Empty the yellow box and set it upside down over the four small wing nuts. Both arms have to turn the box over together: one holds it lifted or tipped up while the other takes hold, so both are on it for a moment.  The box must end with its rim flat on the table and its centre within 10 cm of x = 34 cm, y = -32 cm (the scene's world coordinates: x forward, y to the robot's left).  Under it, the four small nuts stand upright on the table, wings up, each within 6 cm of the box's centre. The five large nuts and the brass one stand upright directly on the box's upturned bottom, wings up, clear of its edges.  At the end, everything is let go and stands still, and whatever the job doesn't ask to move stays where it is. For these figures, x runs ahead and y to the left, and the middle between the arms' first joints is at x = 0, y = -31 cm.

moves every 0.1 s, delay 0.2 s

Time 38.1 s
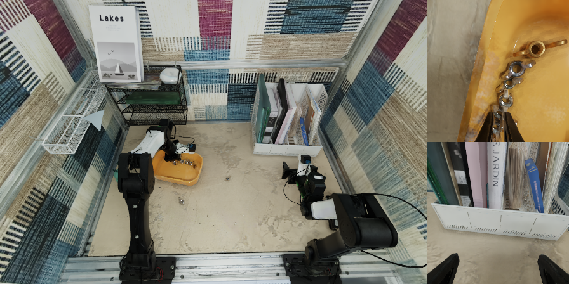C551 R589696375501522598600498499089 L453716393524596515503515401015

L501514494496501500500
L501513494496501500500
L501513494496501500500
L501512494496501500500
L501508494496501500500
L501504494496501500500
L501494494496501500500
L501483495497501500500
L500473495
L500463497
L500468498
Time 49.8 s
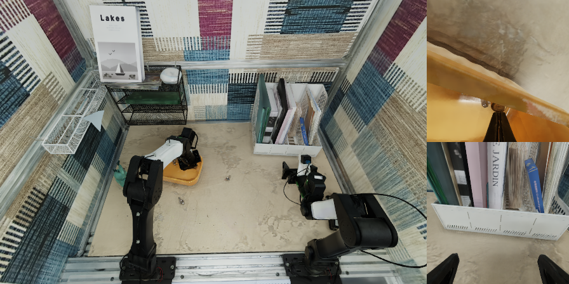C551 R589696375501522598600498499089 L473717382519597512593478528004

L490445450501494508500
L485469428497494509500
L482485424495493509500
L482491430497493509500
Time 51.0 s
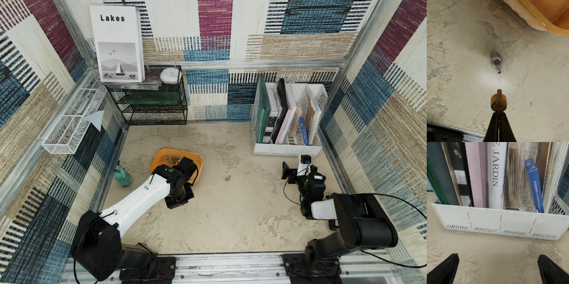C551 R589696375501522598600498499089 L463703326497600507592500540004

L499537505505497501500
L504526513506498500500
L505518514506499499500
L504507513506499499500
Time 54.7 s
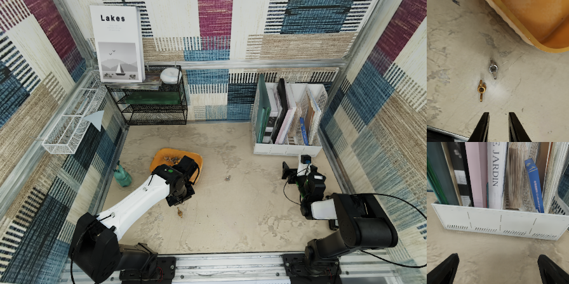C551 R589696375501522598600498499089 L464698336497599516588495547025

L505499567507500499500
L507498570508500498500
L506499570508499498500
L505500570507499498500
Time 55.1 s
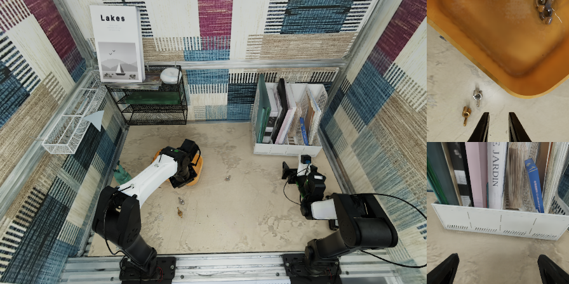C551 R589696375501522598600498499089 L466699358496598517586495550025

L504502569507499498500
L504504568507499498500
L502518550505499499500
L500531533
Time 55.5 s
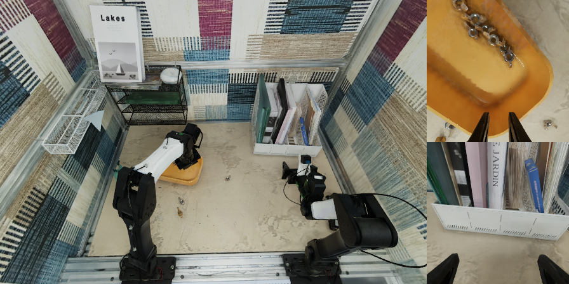C551 R589696375501522598600498499089 L468699380497597524585490552025

L498527515
L498516510
L496508506
L496506505
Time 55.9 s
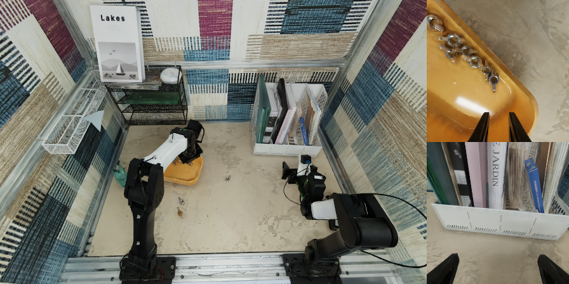C551 R589696375501522598600498499089 L469705387497597525584489553025

L495507504
L495507503
L496506502
L498504501
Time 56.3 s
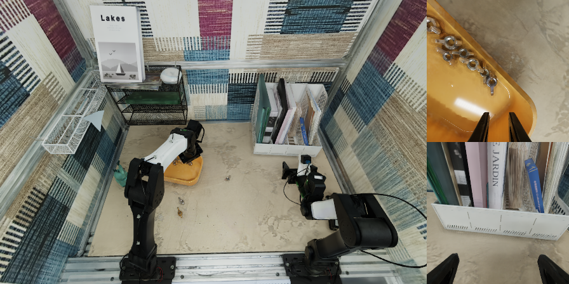C551 R589696375501522598600498499089 L469706388497596526584488552025

L500502501
L500502500
hold
L500502499
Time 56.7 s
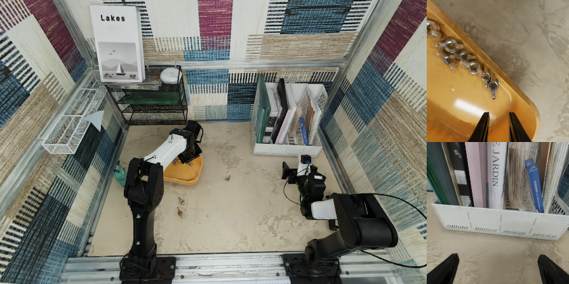C551 R589696375501522598600498499089 L468707389497596527584488552025

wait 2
L498507500
L496513501
L497518501
L498520501
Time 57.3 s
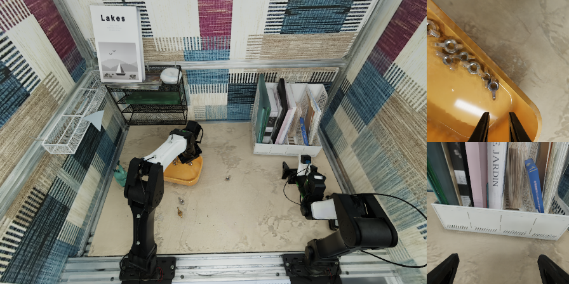C551 R589696375501522598600498499089 L468709388497596526584488552025

L501519502
L502517504
L503516505
L503517505
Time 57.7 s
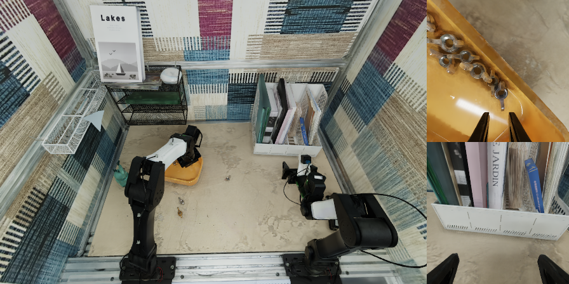C551 R589696375501522598600498499089 L467715387496597524584490553025

L502511504
L502505504
L502499504
L502497503
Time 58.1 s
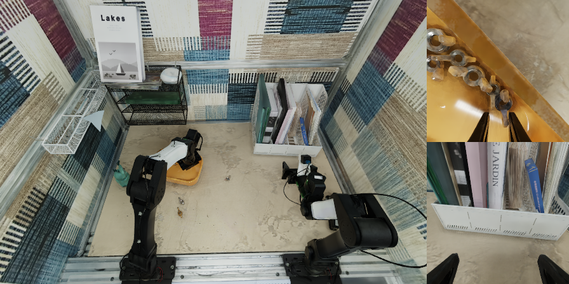C551 R589696375501522598600498499089 L467721388496597525584490553025

L502498502
L501498501
L501498501
hold
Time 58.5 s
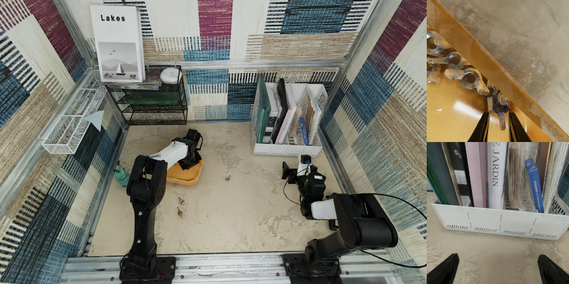C551 R589696375501522598600498499089 L467721388497597526584489552025

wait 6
L500499500500500500495
L500499500500500500495
L500499500500500500492
L500499500500500500492
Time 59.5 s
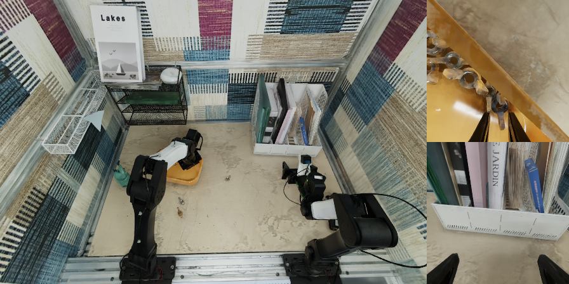C551 R589696375501522598600498499089 L467721388497597526584488552021

L500499500500500500492
L500498500500500500494
L500499500500500500495
L500499500500500500495
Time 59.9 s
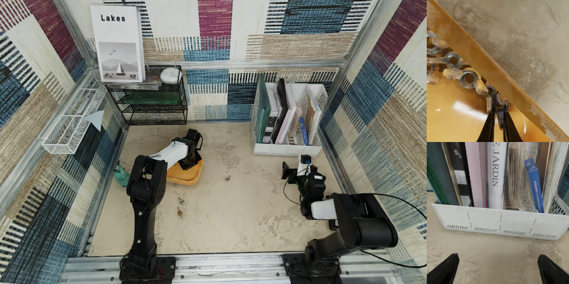C551 R589696375501522598600498499089 L467721388497597526584488552011

L500499500500500500495
hold
hold
hold
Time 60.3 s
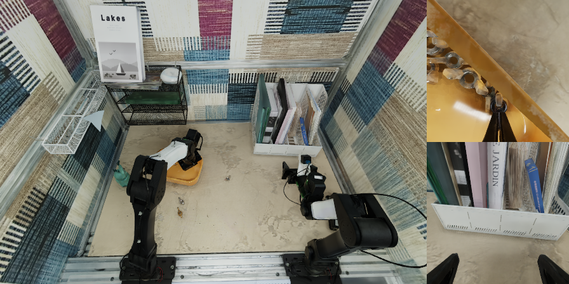C551 R589696375501522598600498499089 L467721388497597526584488552004

L500499500500500500506
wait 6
L503494498
L506489495
L506471494
L504454495
L501436492502500501500
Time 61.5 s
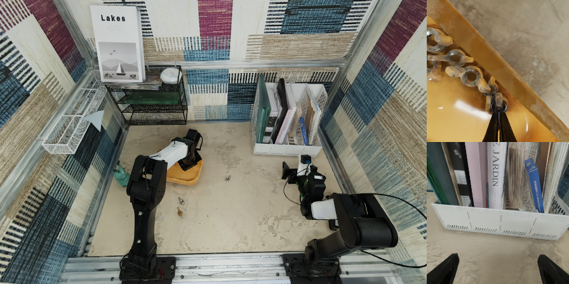C551 R589696375501522598600498499089 L467720387497597524585490552005

L499428487501500502500
L489447465499500504500
L479470445496500506500
L471491430494499507500
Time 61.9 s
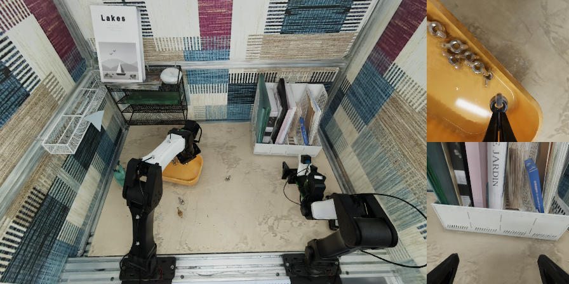C551 R589696375501522598600498499089 L467703387498596527585488552005

L469500429495499507500
L470501436497500506500
L470500440499500506500
L470499443500500506500
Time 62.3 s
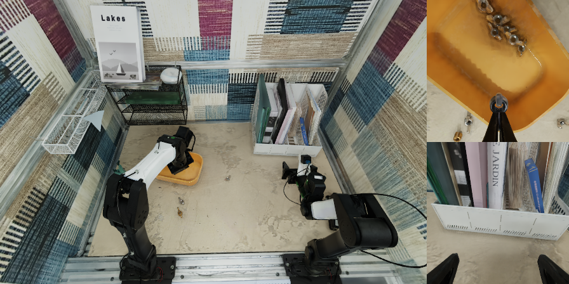C551 R589696375501522598600498499089 L458698364493598520585495553005

L468501442500500506500
L470514448499500506500
L473527453498500506500
L482542471498500505500
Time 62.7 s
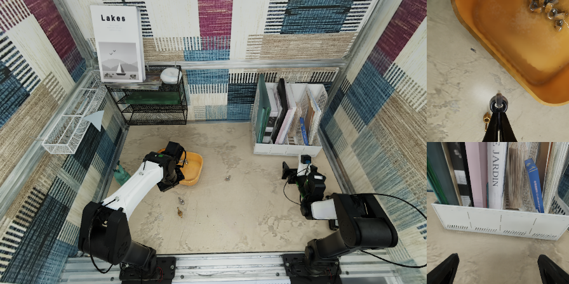C551 R589696375501522598600498499089 L451697347491597521585497552005

L489550487500500504500
L495547502503500503500
L498543508505500502500
L499533510505500502500
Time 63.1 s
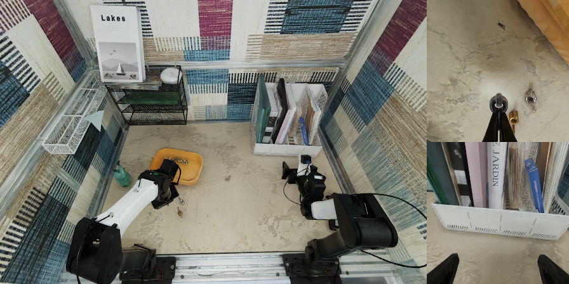C551 R589696375501522598600498499089 L445709335488598515585503552005

L498526509505500502500
L498515508504500502500
L497510505503500502500
L496507502502500502500
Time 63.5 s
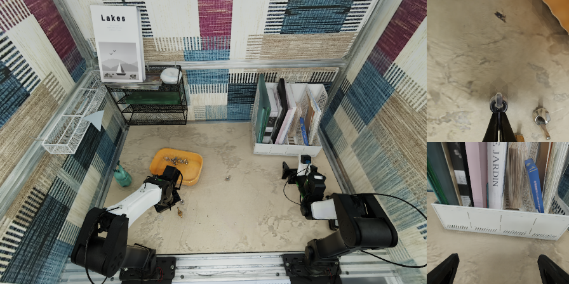C551 R589696375501522598600498499089 L446719336488598517585501552005

L496507500
L495507498
L495507497
L496506496
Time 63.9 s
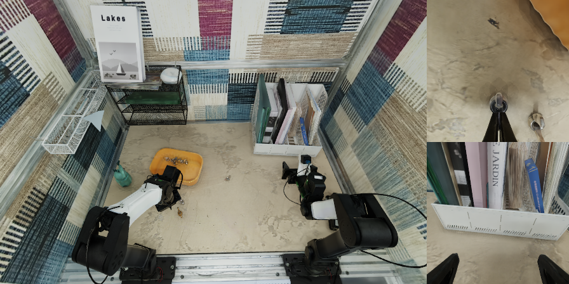C551 R589696375501522598600498499089 L446719338489597520586499552005

L497504498
L498501500
hold
hold
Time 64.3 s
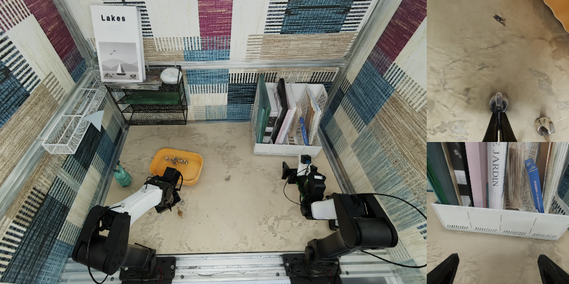C551 R589696375501522598600498499089 L445721337487597519585501552005

hold
hold
L500500499500500500520
L500499499500500500520
L500491499500500500513
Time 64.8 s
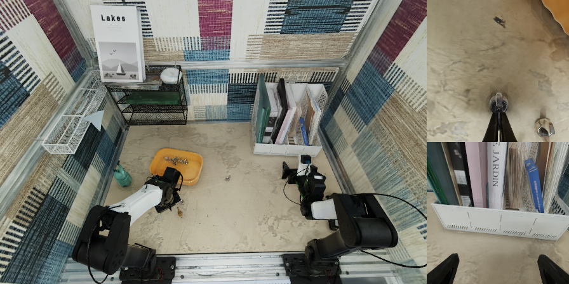C551 R589696375501522598600498499089 L445721338486597520585502552008

L500483499
L500463500501502500500
L501443503503504500500
L505437516505507501500
